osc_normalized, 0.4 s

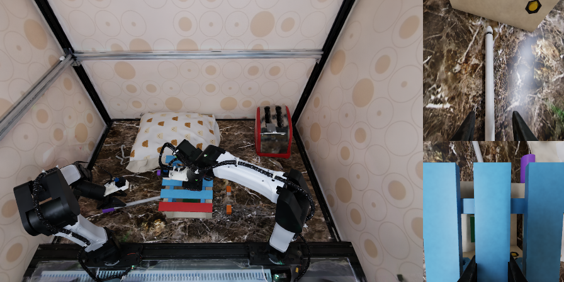R 220 30 179, 20 35 -92, 98 -4 20, 32. L 200 314 67, 6 -63 -78, -97 -22 10, 41. Camera -151 -56 866, 64 -1 -76, -1 -100 0

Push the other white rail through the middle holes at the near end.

[0.000, 0.000, 0.000, 0.000, 0.000, 0.000, 0.55, -0.003, 0.005, -0.002, 0.009, -0.006, 0.002, 0.16]
